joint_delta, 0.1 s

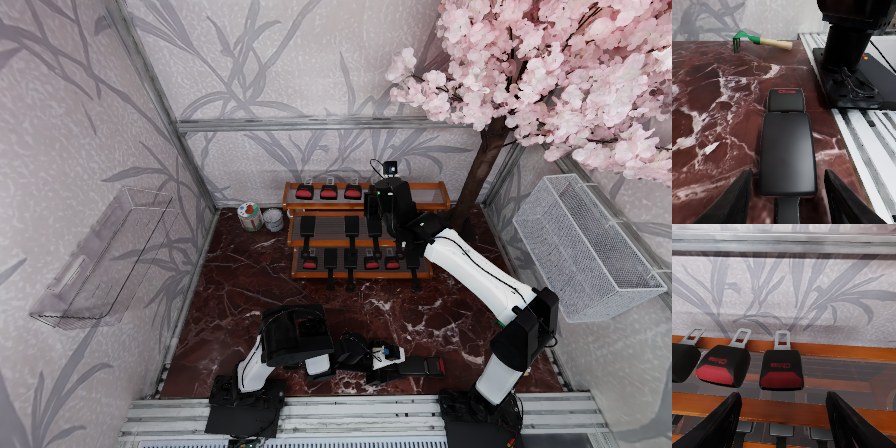R joints 40 102 100 -27 30 15, 447 -37 337, 90 11 -41, 12 -99 0, 72. L joints -71 118 26 70 14 6, 88 -102 26, 4 -93 -36, -100 -5 1, 57. Camera -125 51 905, 63 5 -77, 6 -100 -1

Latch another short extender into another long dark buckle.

R500500500500500500499 L527327440354421468505
